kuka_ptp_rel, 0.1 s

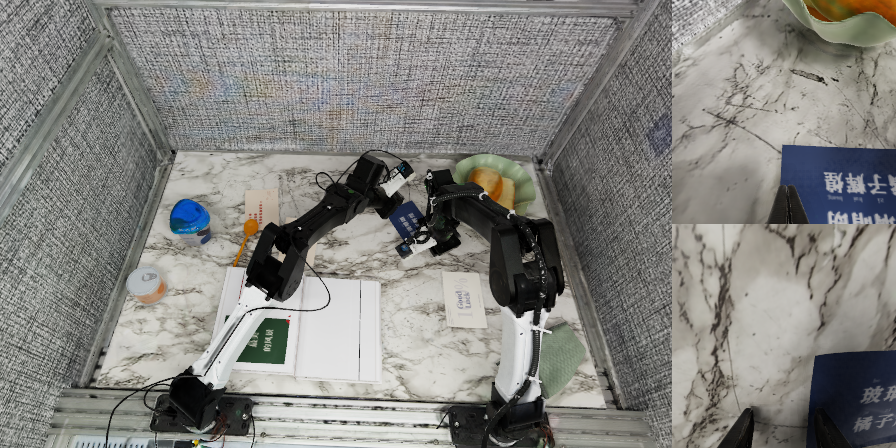R joints 13 124 91 -51 -3 -107, 419 -199 19, 9 7 -99, 86 49 12, 38. L joints -32 161 141 -19 21 16, 556 -126 44, 42 -69 -58, -85 -52 0, 0. Camera -132 24 933, 56 2 -83, 4 -100 0

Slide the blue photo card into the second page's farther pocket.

R: PTP_REL {A1 -0.03, A2 0.22, A3 0.44, A4 -0.25, A5 -0.08, A6 -0.02}
R: GRIP(39.5)
L: PTP_REL {A1 -0.02, A2 -0.09, A3 -0.05, A4 -0.01, A5 0.00, A6 -0.02}
